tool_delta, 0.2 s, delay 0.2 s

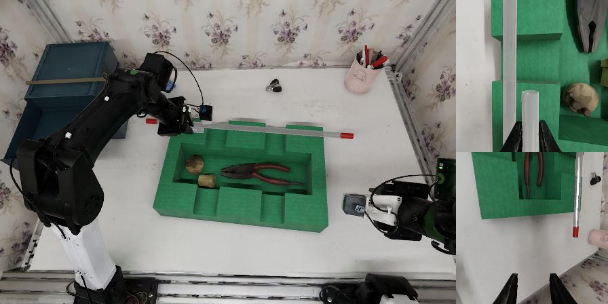R 277 545 172, -19 84 51, 14 -49 86, 32. L -135 633 416, 39 91 13, -9 17 -98, 15. Camera 748, -4 88 47, 100 4 0

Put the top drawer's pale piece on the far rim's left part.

R500500500500500500501 L495504517499500499494
